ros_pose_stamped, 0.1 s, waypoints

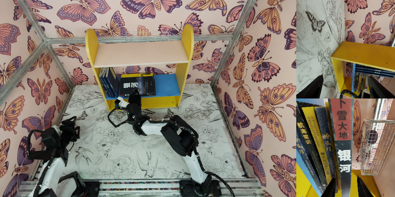R 457 16 218, 100 -8 2, -2 0 100, 34. L 301 353 155, 95 -8 -31, 31 -2 95, 75. Camera -130 -55 882, 64 0 -77, -1 -100 -1
right_pose: {position: {x: 0.4571, y: 0.0157, z: 0.2177}, orientation: {x: 0.516, y: 0.472, z: 0.486, w: 0.524}}
right_gripper: {position: 0.0341}
left_pose: {position: {x: 0.3010, y: 0.3526, z: 0.1554}, orientation: {x: 0.596, y: 0.548, z: 0.395, w: 0.434}}
left_gripper: {position: 0.0748}

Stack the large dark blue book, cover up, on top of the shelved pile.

right_pose: {position: {x: 0.4575, y: 0.0141, z: 0.2184}, orientation: {x: 0.517, y: 0.470, z: 0.490, w: 0.521}}
right_gripper: {position: 0.0344}
left_pose: {position: {x: 0.3008, y: 0.3522, z: 0.1547}, orientation: {x: 0.599, y: 0.546, z: 0.394, w: 0.433}}
left_gripper: {position: 0.0747}
